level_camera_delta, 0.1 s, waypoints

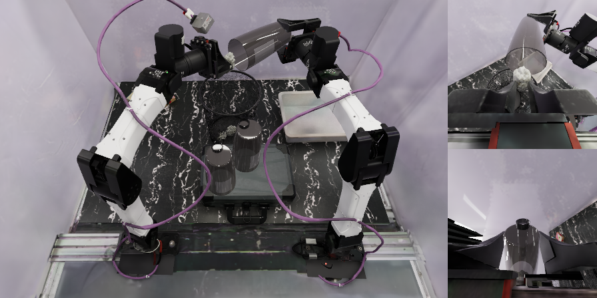R 174 481 717, -30 3 95, 0 100 -3, 76. L -5 484 578, 75 20 63, 66 -29 -69, 28. Camera 855, -2 86 51, 100 2 0

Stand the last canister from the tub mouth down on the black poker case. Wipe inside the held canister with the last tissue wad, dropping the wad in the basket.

R500499500501500500459 L494493493501502500538
